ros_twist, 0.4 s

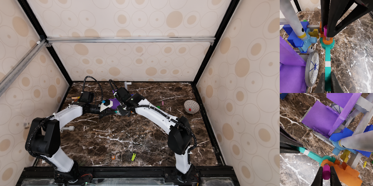R 343 28 186, 46 23 -86, 57 -82 8, 14. L 341 108 145, 13 -88 -46, -99 -11 -6, 10. Camera -109 -58 888, 64 -1 -77, 0 -100 1

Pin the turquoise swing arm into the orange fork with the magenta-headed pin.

right_twist: {linear: {x: 0.002, y: 0.001, z: 0.006}, angular: {x: 0.01, y: -0.02, z: 0.00}}
right_gripper: {position: 0.007}
left_twist: {linear: {x: 0.000, y: 0.000, z: 0.000}, angular: {x: 0.00, y: 0.00, z: 0.00}}
left_gripper: {position: 0.004}
